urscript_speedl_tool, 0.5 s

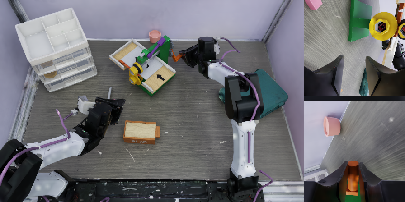R 147 903 756, -24 54 81, 43 81 -41, 17. L -121 869 471, 13 46 88, 28 -86 42, 36. Camera 980, 0 87 49, 100 0 0

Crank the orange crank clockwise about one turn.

speedl(in_tool([0.032, -0.087, -0.064, 0.05, 0.04, -0.01]), a=5) # right
rq_move(251) # right
speedl(in_tool([0.000, 0.000, 0.000, 0.00, 0.00, 0.00]), a=5) # left
rq_move(153) # left
